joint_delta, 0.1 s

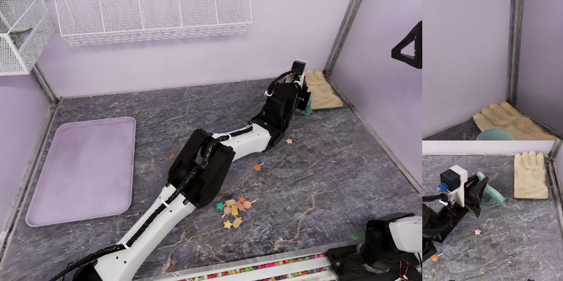R joints 5 62 107 -84 5 2, 216 -303 414, 77 -1 -64, -1 -100 0, 47. L joints -55 161 135 34 -16 2, 478 -277 182, 78 -61 12, -62 -79 1, 19. Camera -112 97 628, 65 -11 -75, -17 -99 0

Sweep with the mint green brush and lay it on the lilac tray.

R500500500500500500501 L498514492487497495481
